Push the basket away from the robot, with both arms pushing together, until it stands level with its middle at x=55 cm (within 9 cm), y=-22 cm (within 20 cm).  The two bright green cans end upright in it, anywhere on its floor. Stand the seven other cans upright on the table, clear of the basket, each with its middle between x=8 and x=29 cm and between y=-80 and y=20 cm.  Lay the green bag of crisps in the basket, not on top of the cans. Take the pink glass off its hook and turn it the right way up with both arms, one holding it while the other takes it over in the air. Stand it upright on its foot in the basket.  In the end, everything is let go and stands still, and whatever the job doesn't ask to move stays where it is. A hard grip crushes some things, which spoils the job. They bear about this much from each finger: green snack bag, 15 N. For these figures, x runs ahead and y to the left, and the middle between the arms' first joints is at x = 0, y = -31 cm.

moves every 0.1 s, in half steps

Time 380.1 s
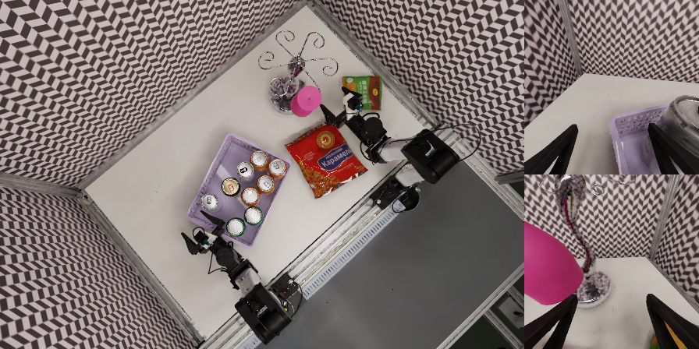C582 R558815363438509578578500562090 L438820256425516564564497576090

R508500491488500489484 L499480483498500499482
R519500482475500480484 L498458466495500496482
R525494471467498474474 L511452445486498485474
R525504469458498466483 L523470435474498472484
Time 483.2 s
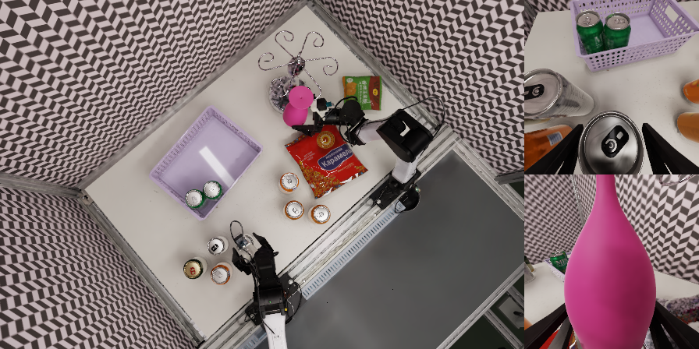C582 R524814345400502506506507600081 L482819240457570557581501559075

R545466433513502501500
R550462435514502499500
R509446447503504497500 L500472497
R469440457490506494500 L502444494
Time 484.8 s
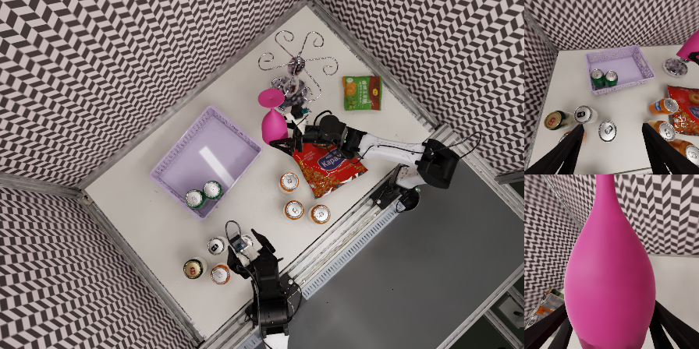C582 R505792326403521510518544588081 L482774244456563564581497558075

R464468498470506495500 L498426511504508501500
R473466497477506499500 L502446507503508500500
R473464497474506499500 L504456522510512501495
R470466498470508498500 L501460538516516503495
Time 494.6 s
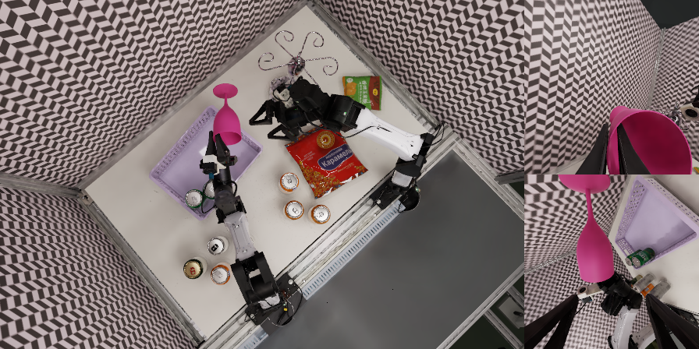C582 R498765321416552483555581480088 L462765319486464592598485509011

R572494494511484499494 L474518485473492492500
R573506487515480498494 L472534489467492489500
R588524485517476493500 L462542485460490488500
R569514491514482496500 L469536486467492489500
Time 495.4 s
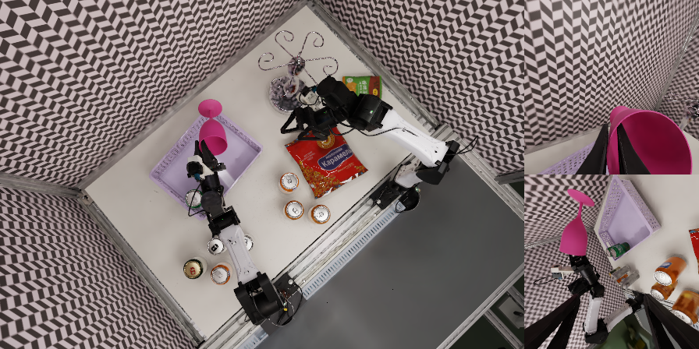C582 R520771318423559475562579497083 L451770313475491596596482524011

R571512486514478496494 L473504482474494493500
R574518483514476496494 L473506482471492493500
R591528482514474493495 L466510478467490492500
R573518484511478494500 L473506482474492493500
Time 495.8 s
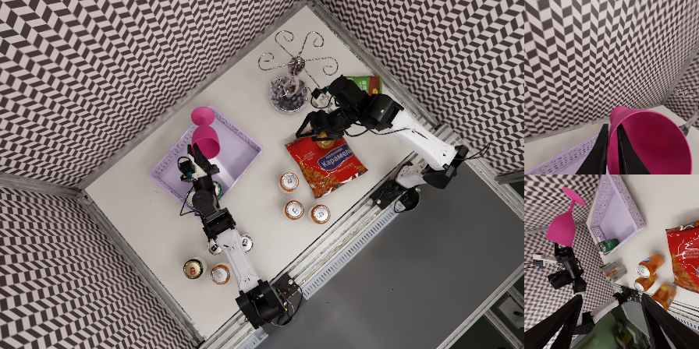C582 R529774317427563472564577505077 L446771311471502596594483529011

R574516483512476495500 L473508479473492492500
R577524482512474495500 L472512478470492492500
R592532483512474492500 L466510475467490492500
R574520483511478494500 L474506478474492493500
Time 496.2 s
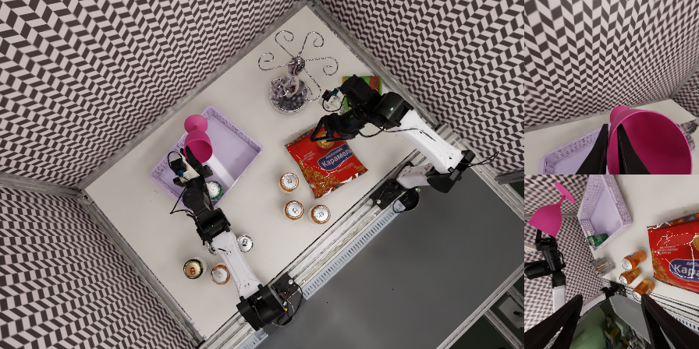C582 R541779316433568469566573517076 L440771308466516593592485537011

R573520487512474495494 L476512476473492492500
R576526492515472498494 L474520475468492491500
R589536499517470496500 L466518472465490491500
R570526493513474498500 L473516479473492492500
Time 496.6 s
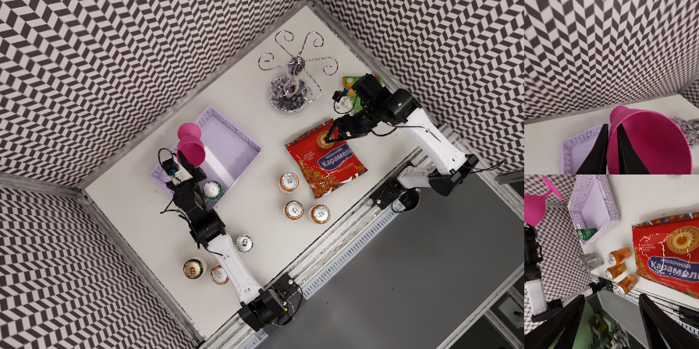C582 R552783317438572468566570528070 L435769304462527588590488542011

R568522496515470498500 L469532481468492491500
R571526504520466499500 L466550481462490485500
R580534512521466497500 L460552478458488484500
R581540520524466494500 L457552473455488484500
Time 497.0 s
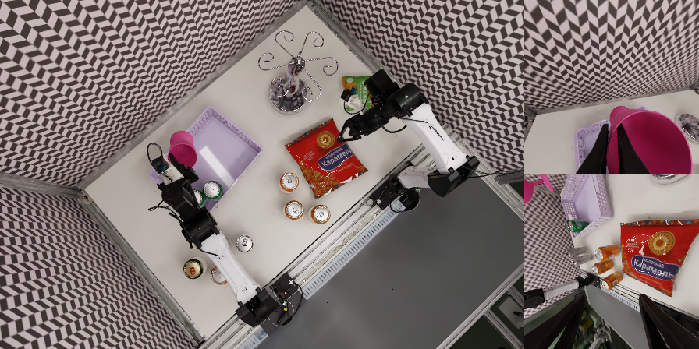C582 R562787321442575468562566542070 L429770302458539582587491549011

R578542526526462491500 L458554469455488484500
R571540528526464491500 L464558471456490483500
R569544537523464486500 L466570472455490482500
R566546543522462482500 L467578474453490480500
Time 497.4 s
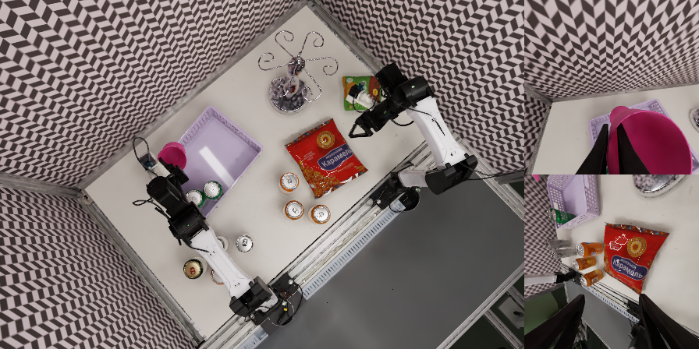C582 R572793328448581473557556560070 L421773299455553572584496555011

R561544543519464479500 L471578475453490480500
R558540549518464476500 L476596482456492477500
R559534552518466476500 L481610486457494476500
R557530556518468476500 L487618491459496474500
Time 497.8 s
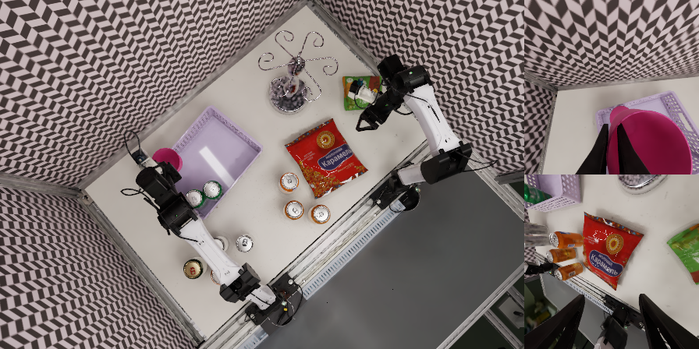C582 R578800335459588474553546572070 L416780298456566561581500558011

R560532559514466475500 L491620495465498477500
R561534561513464474500 L495612496472498478500
R559532560511466475500 L501598496476500482500
R559534560510466474500 L501580496483500485500
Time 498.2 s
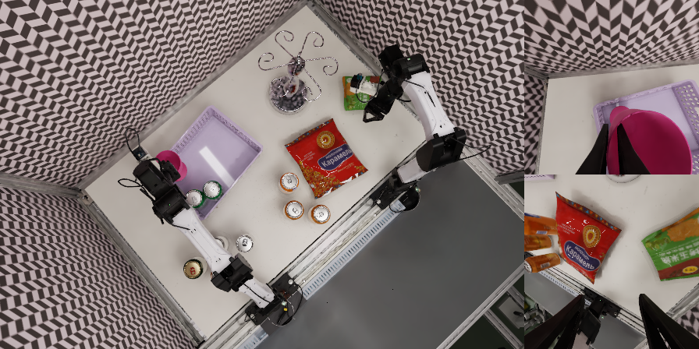C582 R586807347475594476545533583070 L414796299463578551581501559011

R561534561508466475500 L504568495488500489500
R558532562507466477500 L505558494491500492500
R561534561509466478500 L504554495492500493500
R562534563509466478500 L503542497
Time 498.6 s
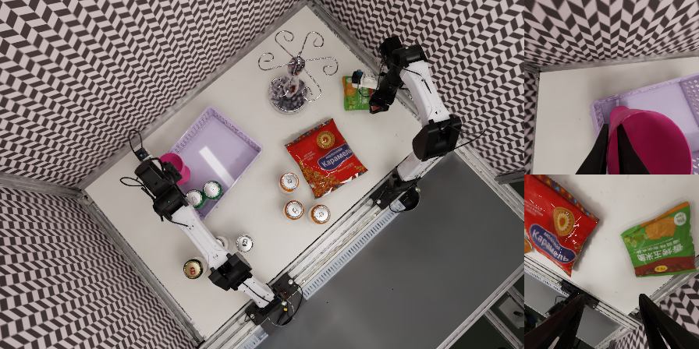C582 R594813357488597479536524590070 L414804299465581548581500558011

R559530560509468481500 L501530498
R559534563510466482500 L501528498
R559536563513466482500 L503524497
R559536560512466484500 L503520497
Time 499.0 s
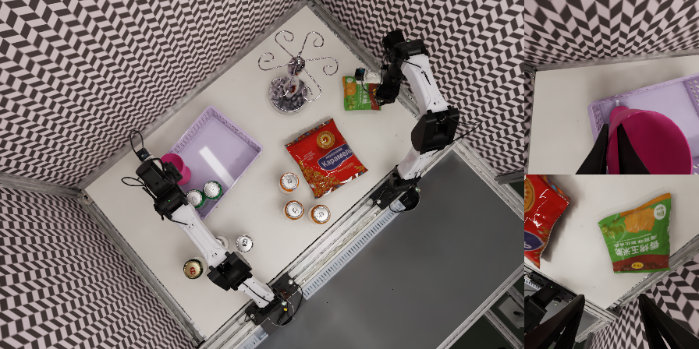C582 R600818365497599484525516595070 L414807299465581548581500558011

R559544554512466484500 L504516495
R557552545509468484500 L504508495
R553554533508472485500 L504502495
R547552525505476486500 L505502494
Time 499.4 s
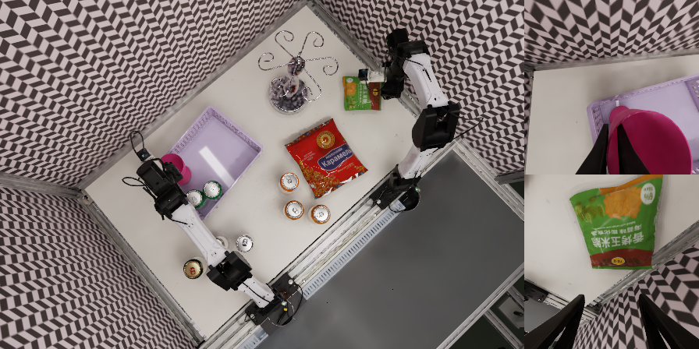C582 R607824373505600493512506599070 L414809299465581548581500558011

R535536518502482489500 L505502494
R531532514499486492500 L507502492
R527532505498488493500 L507500492
R527534500495490493500 L505500494
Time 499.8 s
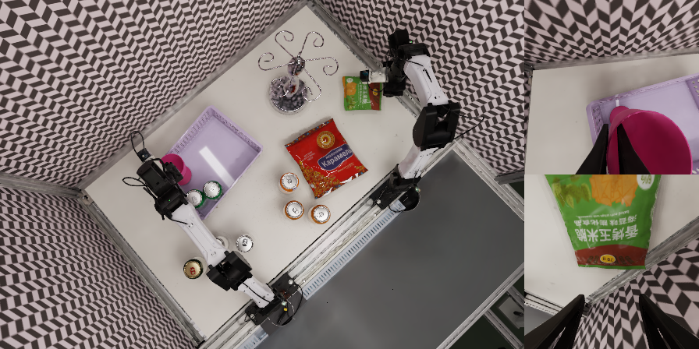C582 R611829377509600500504500600070 L414810299466581547581500558011

R525532496494492492500 L505496494
R523526499495492493500 L504494495
R522526496494494495500 L504494495
R524526494492494493500 L503498497
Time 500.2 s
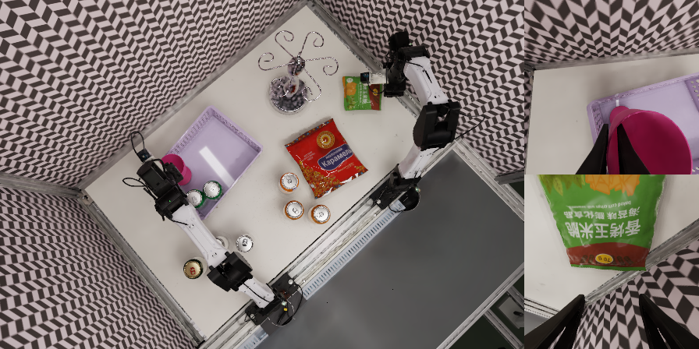C582 R612831378510600502501498600070 L414809299465581548581500558011

R522526493492494493500 L503504497
R519522490491496495500 L501506498
R516518488491498495500 L500504500
R516514488490498496500
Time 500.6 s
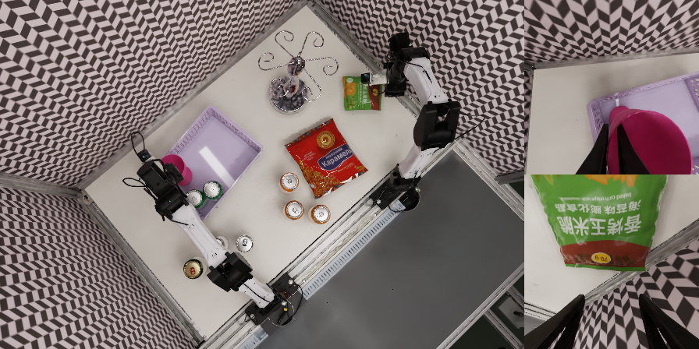C582 R613833379510599504499497600070 L414809298466581547581500558011

R513512485490498496500
R515512483488500495500
R513512482488500495500
R512512484489500498500
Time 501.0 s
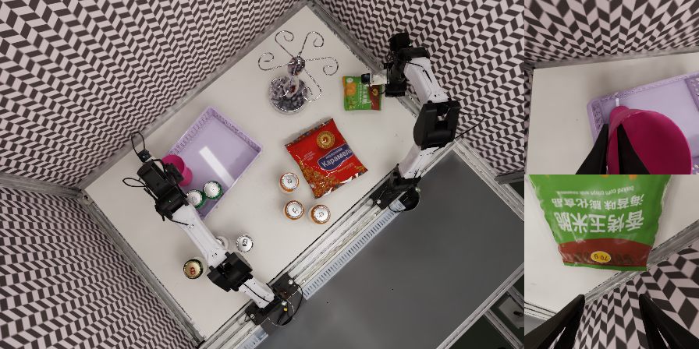C582 R614834379511599502499498600070 L414809298466581547581500558011

R508508485491500498500
R505502488493500499500
R501500493
hold
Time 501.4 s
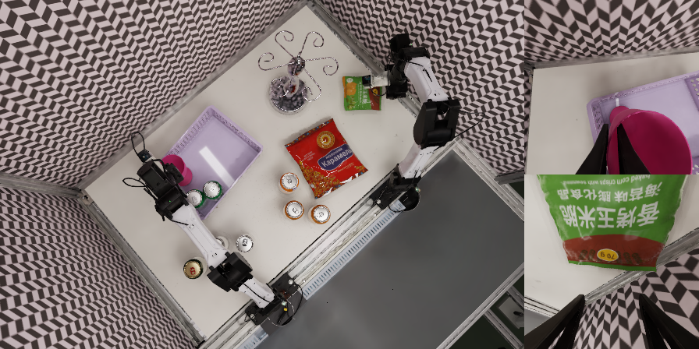C582 R615835377512599498499502600070 L414809298466581547581500558011

hold
R499498504
R498496506
R498496506
R499496504
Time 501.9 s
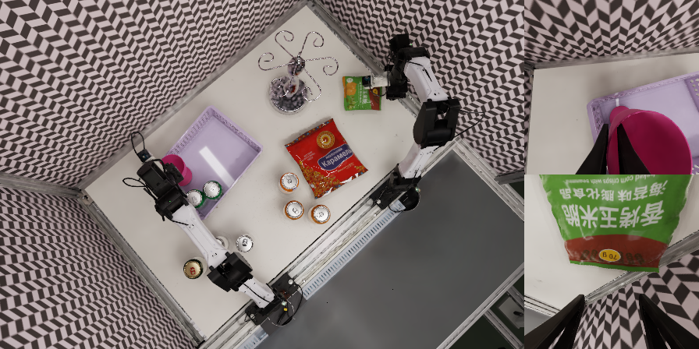C582 R615835377512599497499503600070 L414809298466581547581500558011

R498496506
R499496504 L500504500
R499498504 L500506500
L500506500
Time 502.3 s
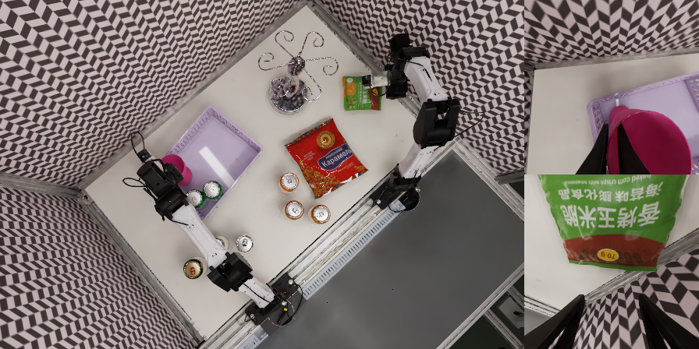C582 R615835377512599498499502600070 L414809298466581547581500558011

L500504500
L500504500
L500504500
L500506500
L500504500
R499518504503498500500 L500508500
R499536507503496500500 L500510500
R496550507500494500500 L500510500
R493560502497494500500 L500510500
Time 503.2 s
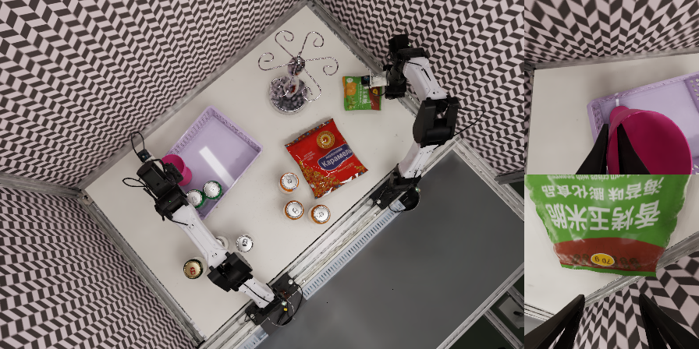C582 R615838378512599499498501600070 L414809298466581547581500558011

R489552501 L500510500500500500519
R486540498 L500510500500500500519
R479530497 L500508500500500500513
R476528494
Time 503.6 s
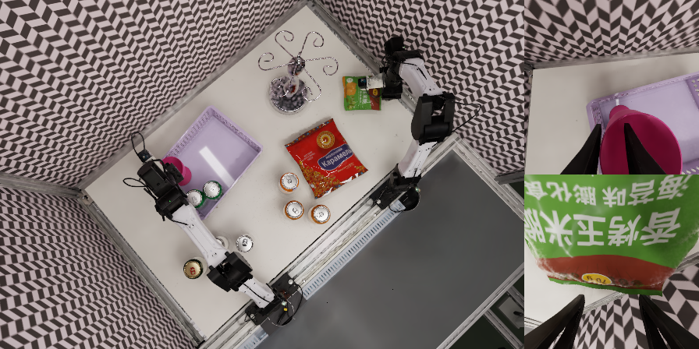C582 R614843379512599499496501600070 L414810298466581547581500558029

R461524490
R450518488
R432514483498502509500 L501478498
R424512481497504519500 L501454498
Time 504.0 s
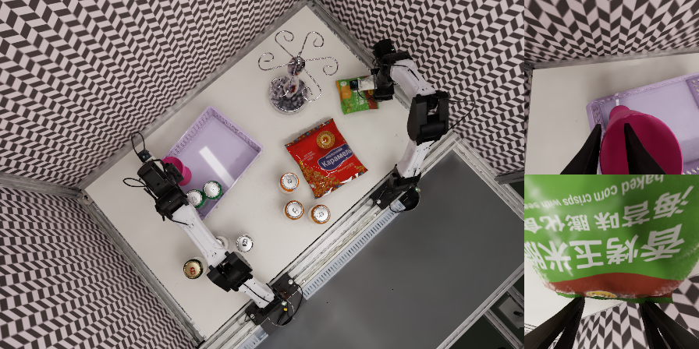C582 R605845379512599500493501600070 L414809299465581548581500558029

R421510478497508527500 L501430498
R415508476496512534500 L503418497
R416508474498512536500 L521444468494500495511
R419504474498514536500 L539472438489500491511
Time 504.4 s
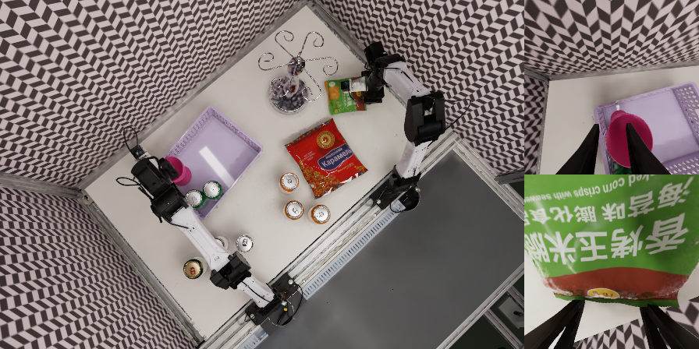C582 R595847376500600499497501600070 L413796299463578550581501559037

R428498479499514531500 L547492422488500489506
R434492484502512531500 L551472415494500495515
R435492483500510530500 L551448417502502501515
R436492481500510530500 L552442420505502504508
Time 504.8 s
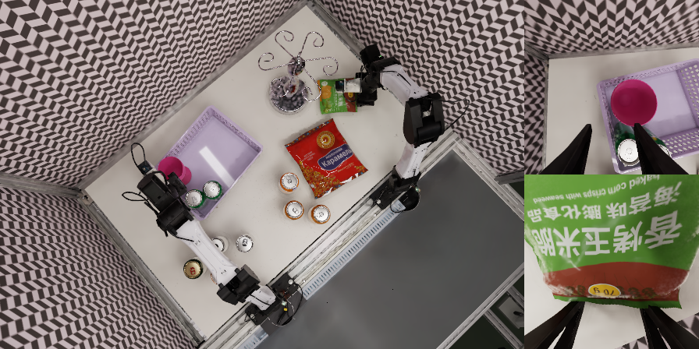C582 R587847375489599499502501600070 L421796285466583544580501560054

R448490483500508524500 L536452447506504505500
R454492483501506523500 L534460450506504505514
R458492484500506521500 L538468445505506504514
R456492483500504521500 L545472431503506500507
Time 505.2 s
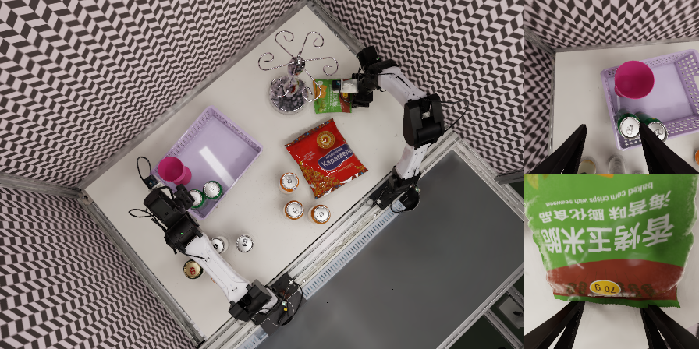C582 R583847374483599500504501600070 L425793276465583544580501561067

R462492485500504518500 L536464447506504502500
R469492486500502516500 L539460447506504502514
R478492486499502513500 L546468442504506501514
R482492487499500510500 L552474429501506498508
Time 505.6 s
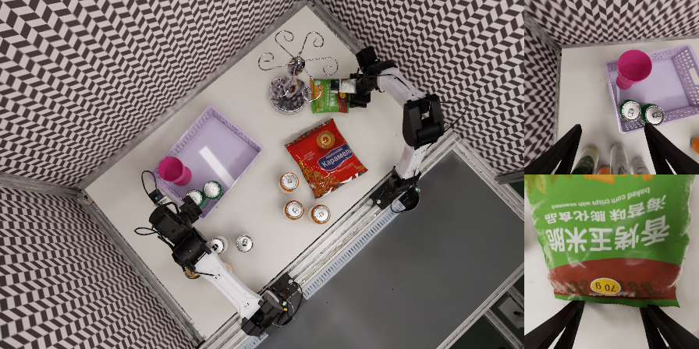C582 R580847374479598501505501600070 L430789265464581546579501561080

R485492487499500510500 L543476442
R496484486495512514500 L545476446501506498509
R508480488490520518500 L545484449500508497509
R514478493490522518500 L544492450498506496505
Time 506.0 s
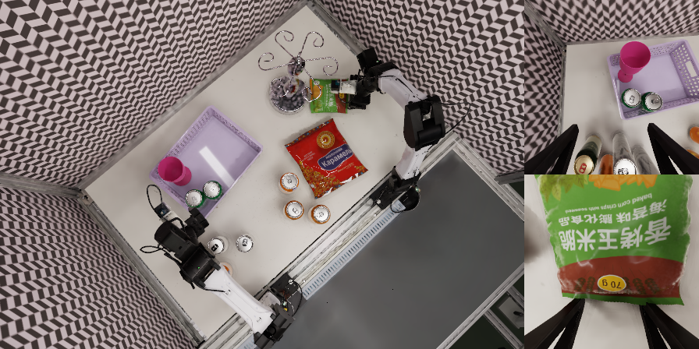C582 R580846372474596499509504599070 L435786257463580546579501561089

R520474499486530519500 L535490467498506496500
R520472496484536521500 L527492484500506497500
R512472495480540523500 L519498493498506496500
R505472494479544527500 L518500495498506496500
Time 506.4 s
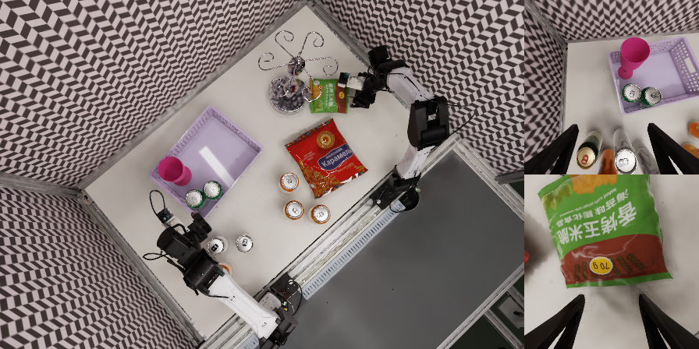C582 R583843373464593497526513596070 L436785254463580546579502561089

R500474494476544527500 L517498496500506497500
R497476495476546527500 L517498496500504497500
R495474496476546527494 L514496496
R495476496476546527494 L511496496
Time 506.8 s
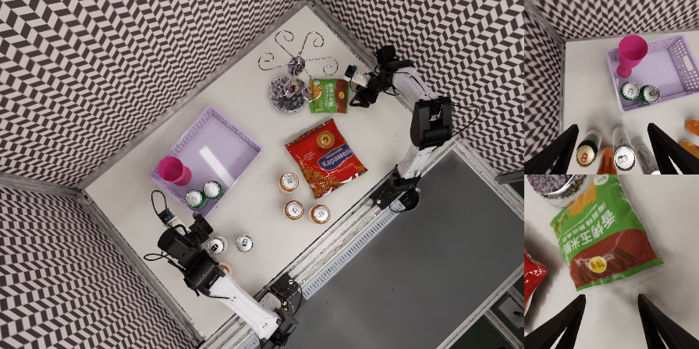C582 R583842372454589496541526587068 L438785254464581547580501560089

R496474499479546527492 L507498498
R497474503481546528495
R495474506481546528500
R495474509482548529500
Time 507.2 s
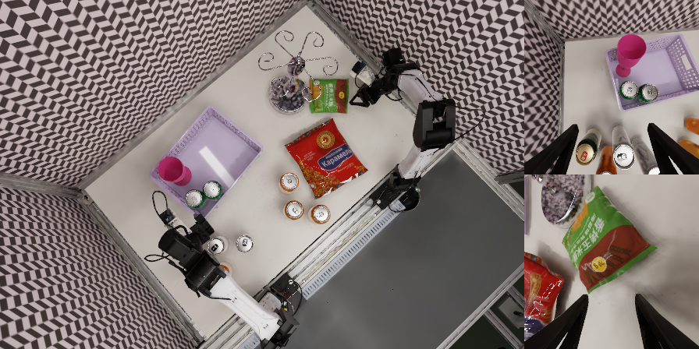C582 R583840370442582497557543570060 L438784253465581547580501559089

R494476510483548528500
R495478512483548528500
R494478516483546528500
R494478519483546528500
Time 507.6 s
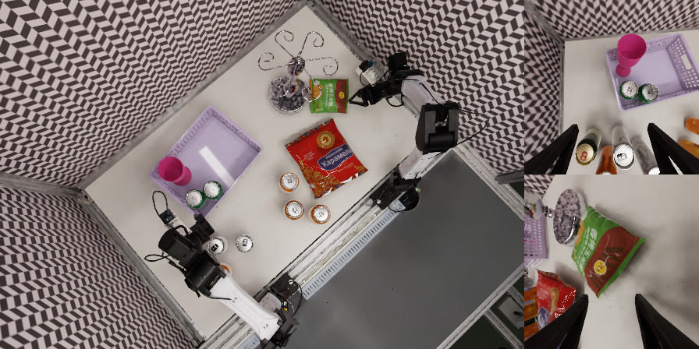C582 R583839370433574502565557550060 L438785253465581547580501559089

R494480519483546528500
R496480520485548529500
R497482521486548528500
R496482523486548528500
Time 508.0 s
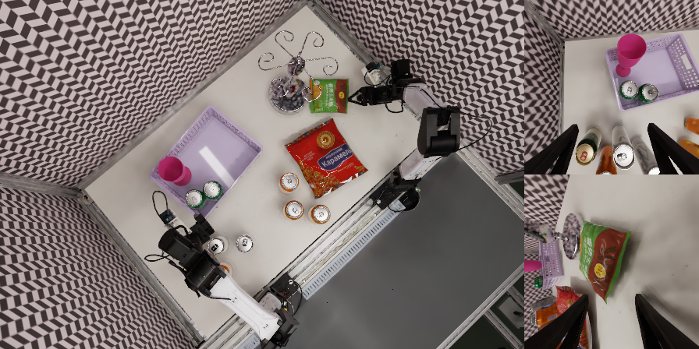C582 R582839369427567510567569526060 L438785253465581547580501559089

R496482526489546528500
R496480529489548528500
R499480531489548528500
R499478534490548526500
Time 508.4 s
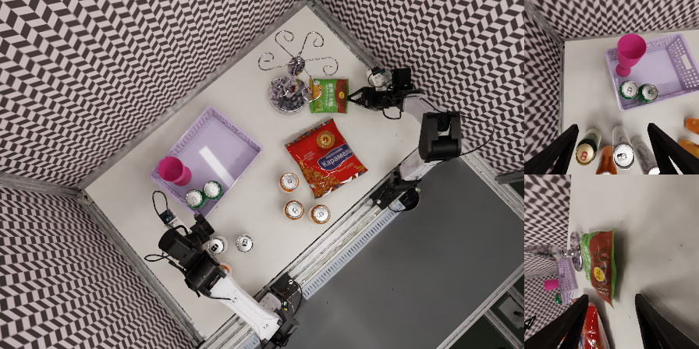C582 R581840368423561520562578502060 L438785253465581547580501559089

R499478534498534520500
R502476534504522514500
R502476531509510508500
R503478524510506504500
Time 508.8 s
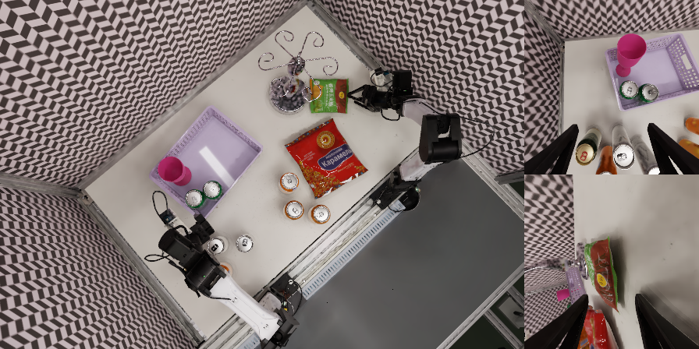C582 R581840370422557526557582493060 L438785253465581547580501559089

R504482520510504504500
R504484520511502502500
R504486517510502501500
R502490510507500501500
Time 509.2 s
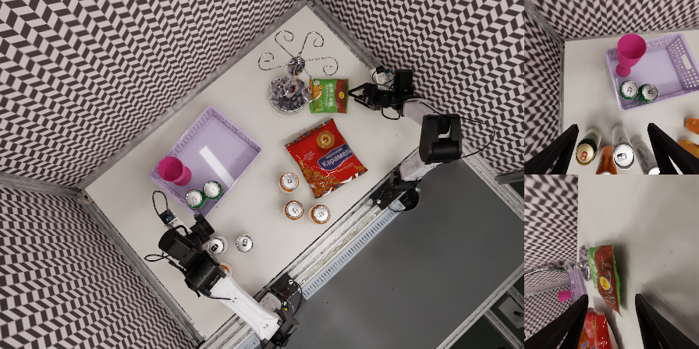C582 R581838372422555528556582494060 L438785253465581547580501559089

R500494506
R502496504
hold
hold
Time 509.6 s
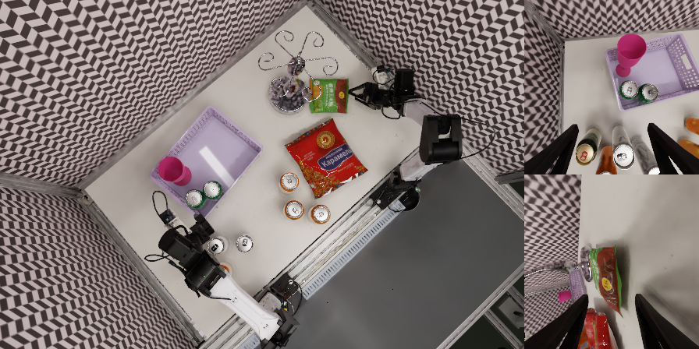C582 R581838372422555529556583495060 L438785253465581547580501559089

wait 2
R495506503
R489512506501496498500
R484518510
R481524513
R474524509498496499500
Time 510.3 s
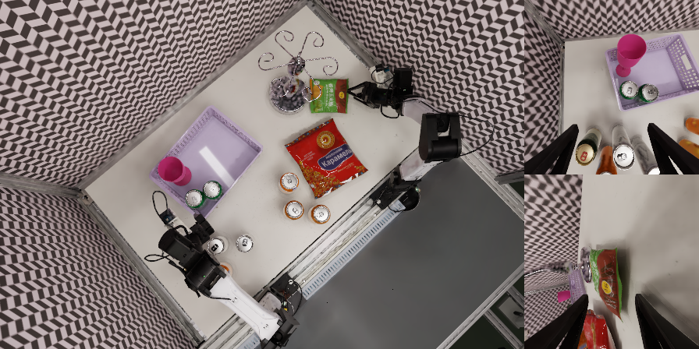C582 R580839373421554529556583497060 L438785253465581547580501559089

R469520508
R466514508
R465512509
R465514509497504497500
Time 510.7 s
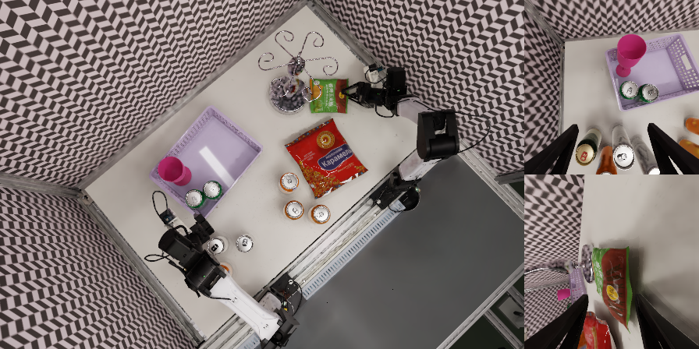C582 R574839373420553527555584499060 L438785253465581547580501559089

R467516511495506496500
R467518511495506496500
R467518511495506496500
R468516512497506497500
